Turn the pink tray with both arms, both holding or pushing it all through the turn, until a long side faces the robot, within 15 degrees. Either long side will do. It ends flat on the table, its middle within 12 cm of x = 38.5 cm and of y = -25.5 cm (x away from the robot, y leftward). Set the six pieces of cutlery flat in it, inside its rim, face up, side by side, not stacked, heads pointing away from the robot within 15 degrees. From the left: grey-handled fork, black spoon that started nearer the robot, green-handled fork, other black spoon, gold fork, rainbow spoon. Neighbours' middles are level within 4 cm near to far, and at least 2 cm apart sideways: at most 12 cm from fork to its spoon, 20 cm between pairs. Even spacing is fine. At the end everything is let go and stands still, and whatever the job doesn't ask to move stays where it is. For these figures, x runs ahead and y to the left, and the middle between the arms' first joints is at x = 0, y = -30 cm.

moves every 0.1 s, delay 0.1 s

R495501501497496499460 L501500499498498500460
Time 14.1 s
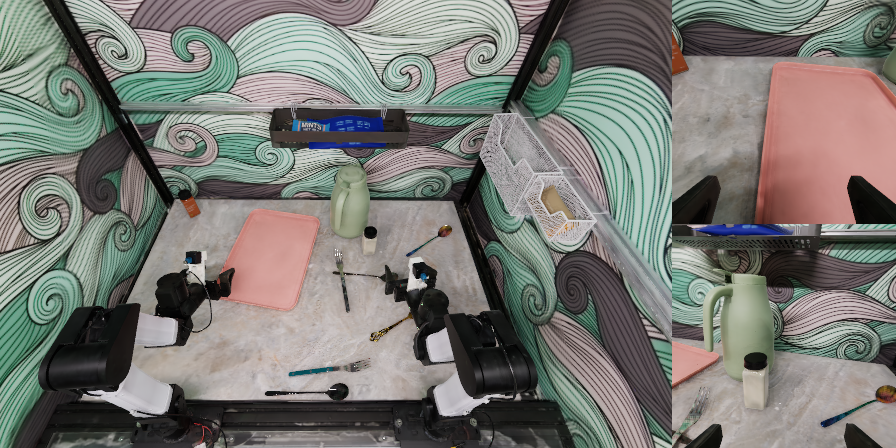C550 R548686373482508598598498518092 L415700375521534592598489482092

R491502502495492498460 L501500498496496500460
R484502503492486496465 L503500496494493500465
R479500506491481494486 L504496496493490500486
R476503506488478492492 L503495496492487499492
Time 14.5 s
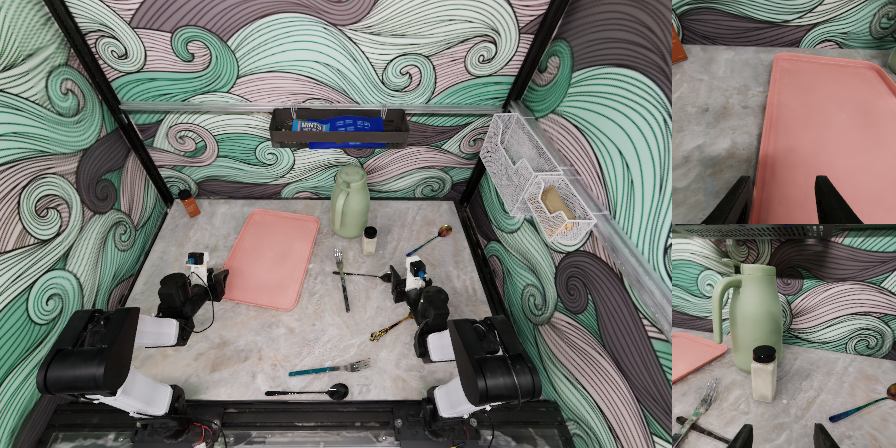C550 R546687373475514596597498525043 L416702374518539590598488485043

R474508504486476491500 L501496496490485499500
R472512501485475490500 L499496497489483498500
R472513499485475489500 L499496497489483498500
R473512498486475488500 L498497495489482498500
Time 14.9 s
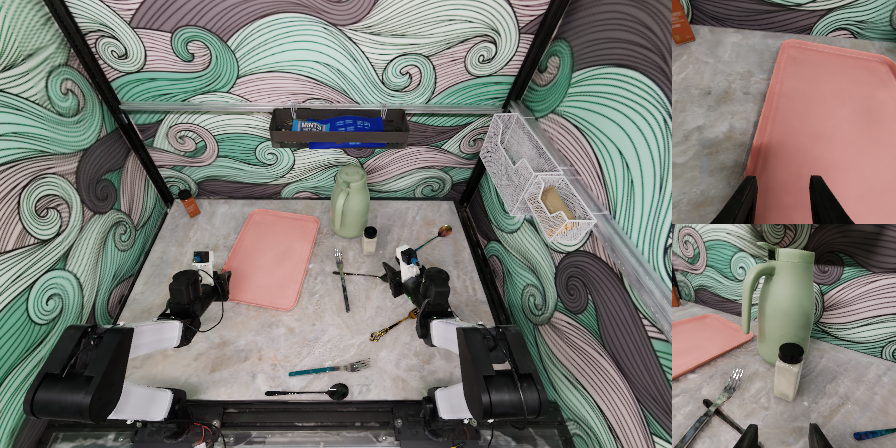C550 R539688376458527587589494545039 L418702372509548588599487497039

R473511497487475488500 L498498494488482498500
R473512497487475487500 L498497493489482497500
R473516495487475487500 L498496493489482496500
R473517494487475486500 L498496492489482496500
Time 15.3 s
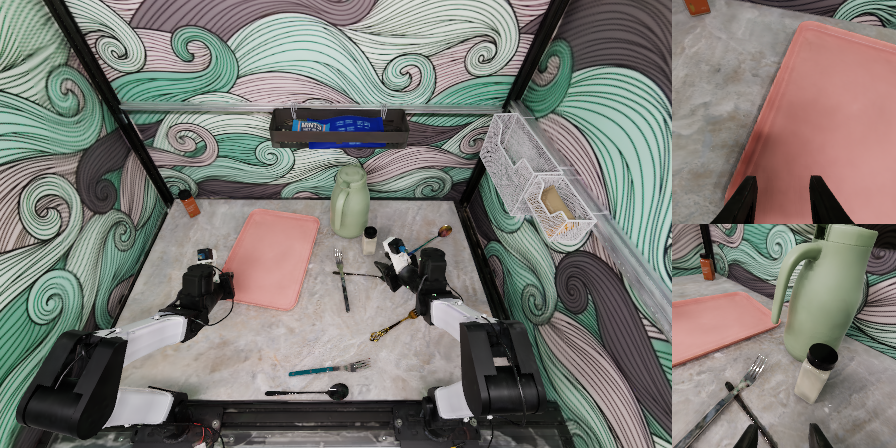C550 R533689378445541573576489564039 L420703370498558581598486512039

R471515492488474485500 L499496492489482496500
R471513492490474485500 L499495492490482495500
R472512492491474485500 L499497491490482495500
R473513491491474485500 L499499490489482494500
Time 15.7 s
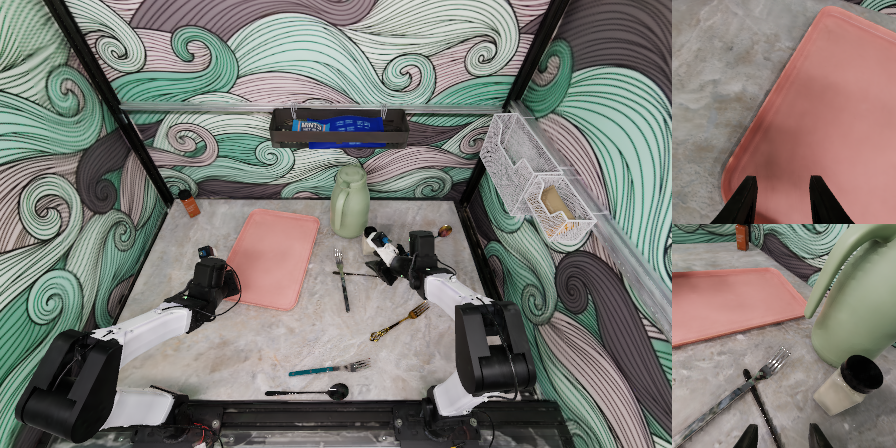C550 R525692380438556556559486580039 L421702368490567574595484528039

R474513491492474484500 L501501489489482494500
R474512490493474484500 L501502489489483494500
R475511490494475484500 L501502488489483494500
R477512490495476483500 L501501488489483494500
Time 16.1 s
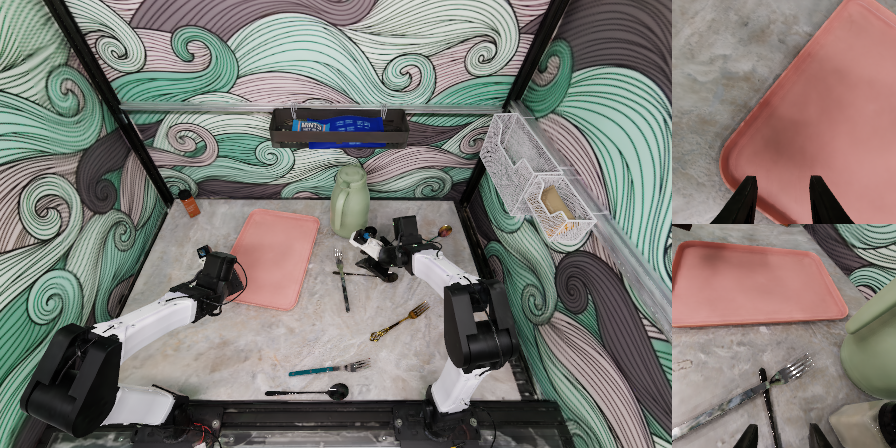C550 R517694380437568538535482592039 L423702366485575565588481543039

R479512491496476482500 L502500489489483494500
R480512491497477481500 L503500488490483493500
R481512492498477481500 L502501487490483493500
R482512492499477481500 L502502486490484492500
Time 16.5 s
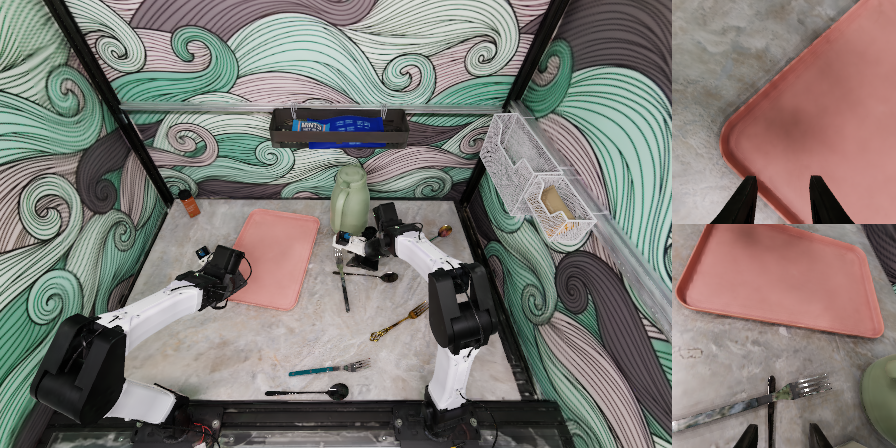C550 R509697381442578524511478597039 L424703364482582555579479557039

R482512492500477481500 L504502487490484492500
R483512493501477482500 L506502487491485491500
R483512493502477482500 L507502487491485490500
R483511494503477482500 L508502487492485489500
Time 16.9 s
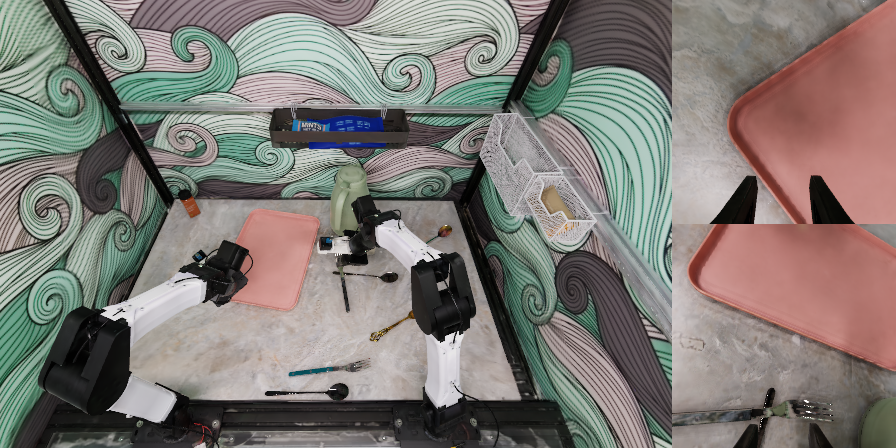C550 R502699382451586515485474596039 L425704361481587545568478570039

R483511494504478482500 L508501487492485489500
R483511495505478482500 L508501488492486488500
R484511495506478483500 L509501488492486488500
R484511497507478484500 L508501488493486488500
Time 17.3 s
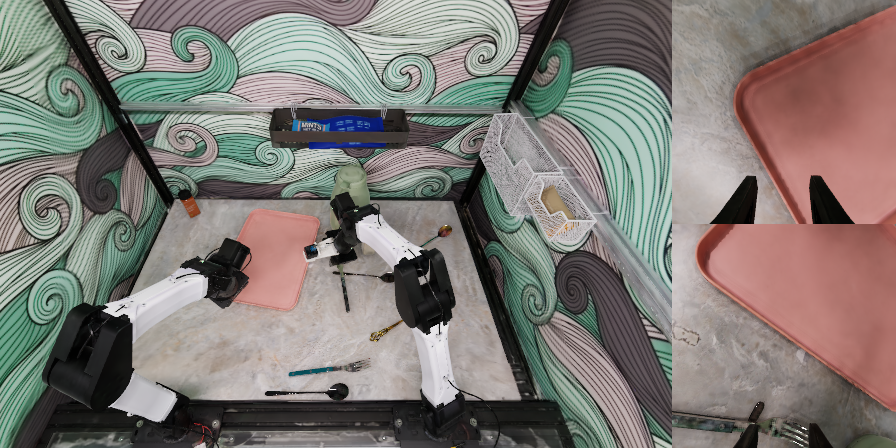C550 R495701383462591513461471587039 L428705359486592538555476580039

R484511497508478484500 L508502488493485488500
R483510499510478485500 L508502488494485488500
R482510499511477486500 L508501489494485487500
R483510500511479487500 L507500490495486488500
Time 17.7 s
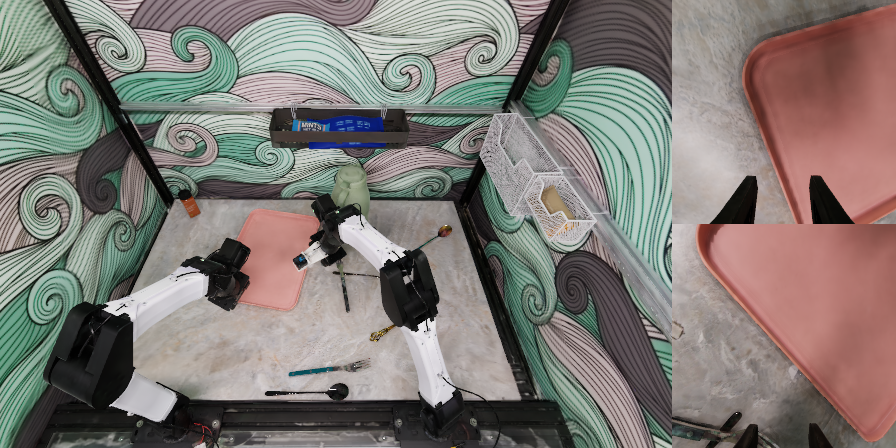C550 R488703384470594517440468573039 L431706356492594532542474587039

R486509501510481489500 L505500490495487489500
R488507503509484491500 L504500490496488491500
R492504503506489494500 L502499491497491493500
R492503504506490495500 L500500491497493495500
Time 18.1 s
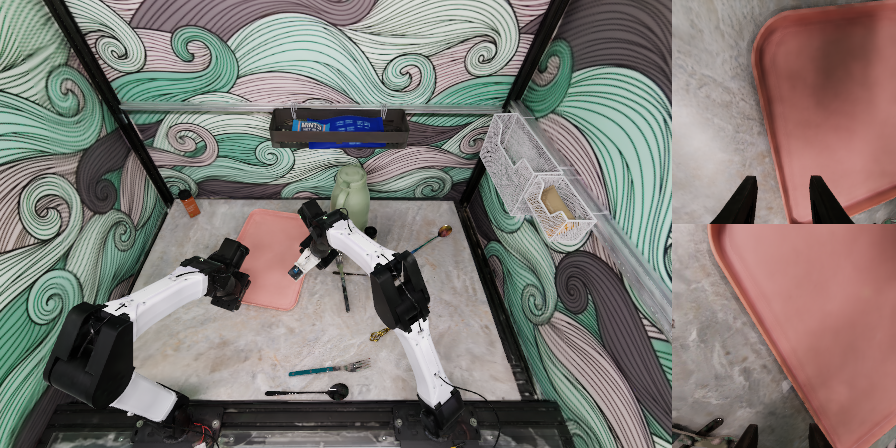C550 R484705384476595522426468558039 L433706355499596529529472592039

R491503503505491496500 L500500491497494495500
R489504502506490496500 L499499491498493495500
R488505501506490496500 L500498492499493495500
R488505501506490497500 L500497492499493495500
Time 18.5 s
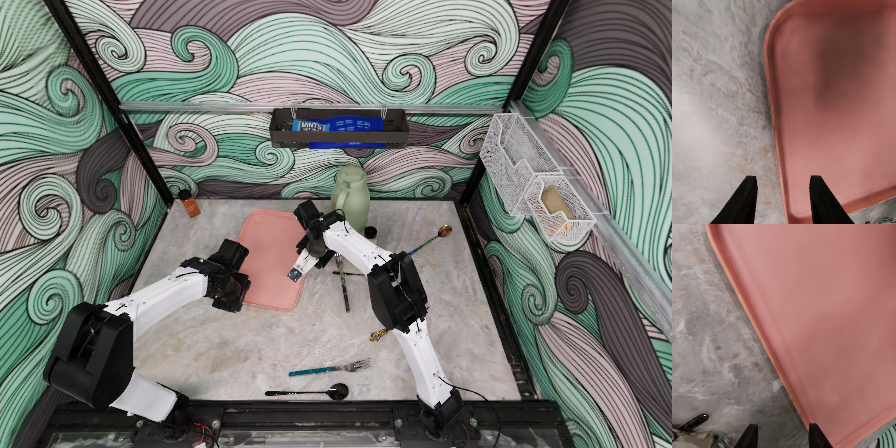C550 R482705386476594526420466550039 L434707353502596527523473594039

R491506500504492497500 L500496494500494495500
R495507498502494497500 L499496495500496497500
R498509497500496497500 L498497496500497498500
R499510495498497497500 L498497497
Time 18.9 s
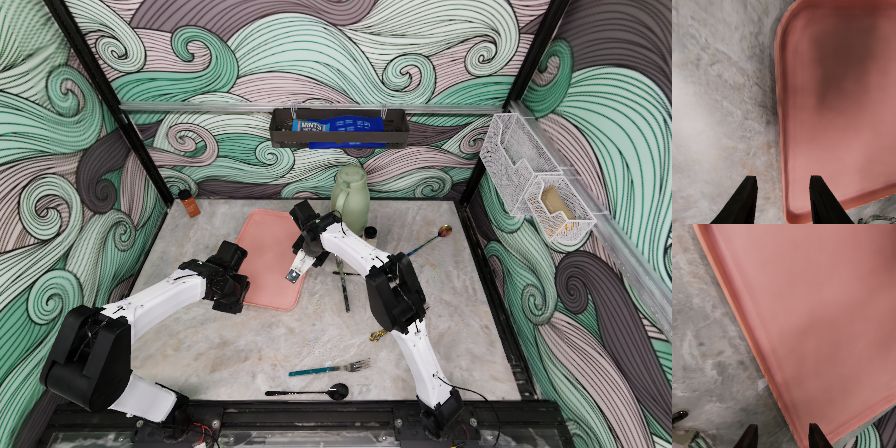C550 R479704387475592530417464543039 L435707352504596527518473594039

R500510494498498497500 L498497497
R500510494497498497500 L497497496
R500509494498499497500 L497497496
R501506495498499498500 L498498497
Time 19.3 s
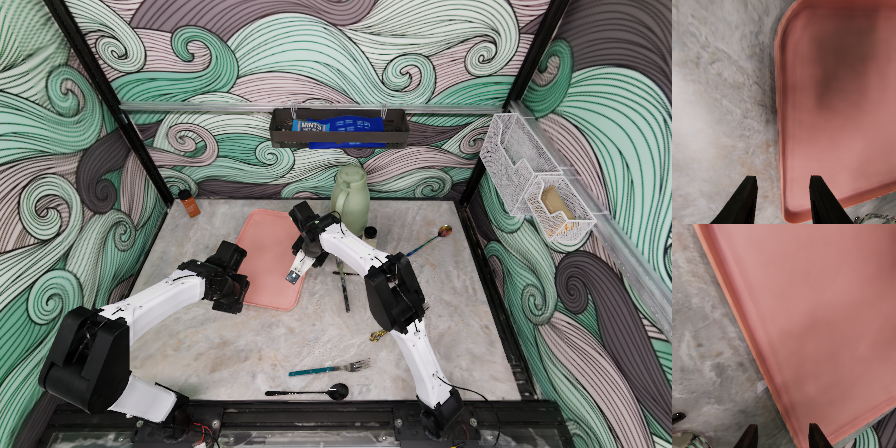C550 R479706387476592530416464542039 L435707353505596528517472594039

R501503497 L499500497
R502501498 L499501497
R502501499 L499501498
hold
